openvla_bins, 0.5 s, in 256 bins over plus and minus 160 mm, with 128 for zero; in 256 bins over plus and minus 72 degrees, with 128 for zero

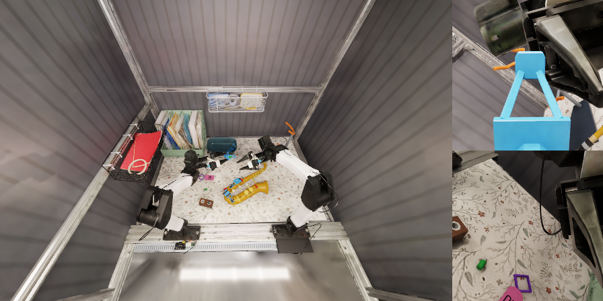R 78 83 749, -93 36 7, -36 -93 1, 33. L -8 37 753, 97 -24 10, 21 95 21, 31. Camera 897, -1 -63 -77

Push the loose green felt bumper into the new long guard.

96 149 153 116 145 120 96 102 90 137 131 127 128 0
